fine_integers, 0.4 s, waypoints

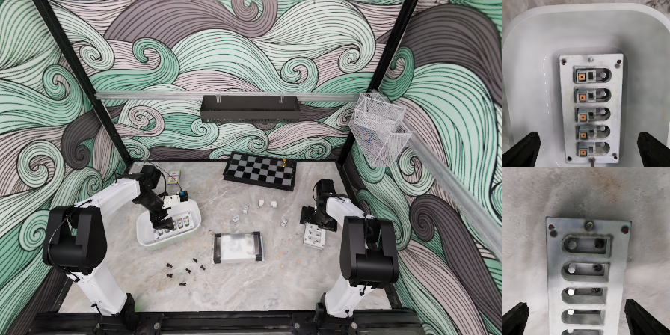R 339 -334 51, 25 -5 -97, -26 -97 -2, 90. L 345 249 86, 9 -24 -97, -93 -36 0, 91. Camera -123 -65 854, 69 -1 -72, 0 -100 1
33855,-33446,5075,30770,-4052,4048,8966,34492,24909,8599,24569,-16893,3176,9076

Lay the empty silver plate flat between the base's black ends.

33750,-33938,4308,30591,-4495,4006,9080,34548,24906,8605,24572,-16899,3199,9080
